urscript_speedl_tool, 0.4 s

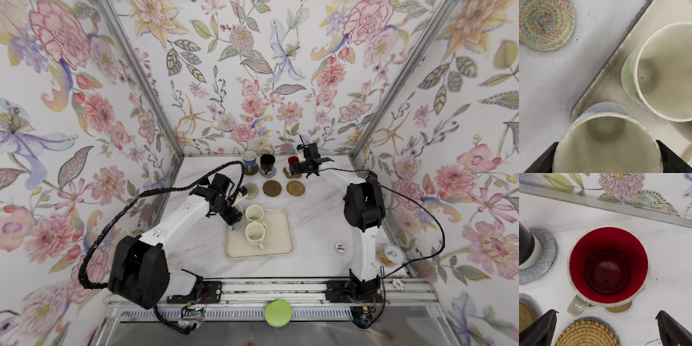R 219 698 625, -14 77 62, 97 -1 23, 94. L -115 687 345, 30 93 22, 67 -3 -75, 81. Camera 793, 0 77 64, 100 0 0

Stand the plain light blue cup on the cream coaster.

speedl(in_tool([-0.047, -0.064, -0.088, -0.04, -0.02, 0.03]), a=5) # right
rq_move(0) # right
speedl(in_tool([0.010, -0.008, -0.021, 0.00, 0.00, 0.00]), a=5) # left
rq_move(95) # left
